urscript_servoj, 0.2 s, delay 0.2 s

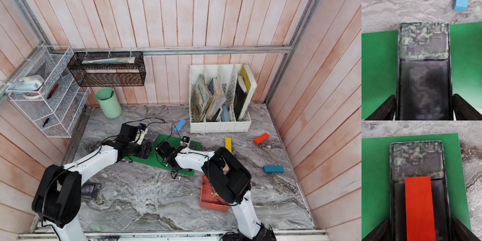R joints 41 119 77 -32 30 62, 376 -88 19, 49 -23 -84, -42 -91 0, 77. L joints -24 109 73 -20 1 2, 430 107 78, 50 -25 -83, -45 -89 0, 75. Camera -77 -55 889, 63 -4 -78, -9 -100 -2
servoj([0.7213, 2.0833, 1.3353, -0.5535, 0.5233, 1.0746]) # right
rq_move(38) # right
servoj([-0.4240, 1.8952, 1.2726, -0.3553, 0.0233, 0.0362]) # left
rq_move(41) # left

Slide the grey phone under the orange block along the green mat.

servoj([0.7161, 2.0689, 1.3136, -0.5695, 0.5302, 1.1040]) # right
rq_move(90) # right
rq_move(92) # left
